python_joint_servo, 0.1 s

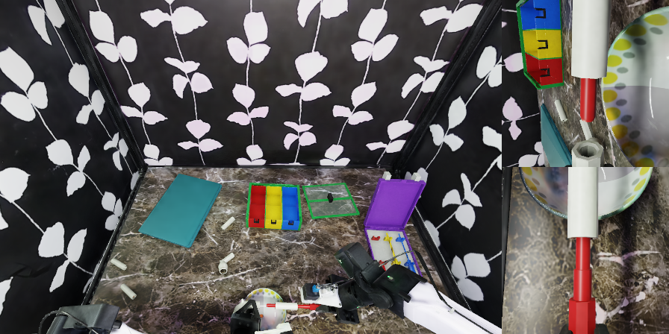R joints 36 63 38 -45 -26 -50, 139 -112 102, 0 54 -84, 100 0 0, 14. L joints -93 78 35 -31 -59 15, 132 68 111, 85 -18 -50, -50 2 -86, 17. Camera -60 57 836, 70 2 -72, 2 -100 -1
right.servo_j([0.633, 1.097, 0.662, -0.787, -0.449, -0.872])
right.gripper.move(0.014)
left.servo_j([-1.627, 1.355, 0.615, -0.535, -1.036, 0.255])
left.gripper.move(0.017)

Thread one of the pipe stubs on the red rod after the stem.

right.gripper.move(0.000)
left.servo_j([-1.628, 1.378, 0.630, -0.527, -1.033, 0.266])
left.gripper.move(0.000)
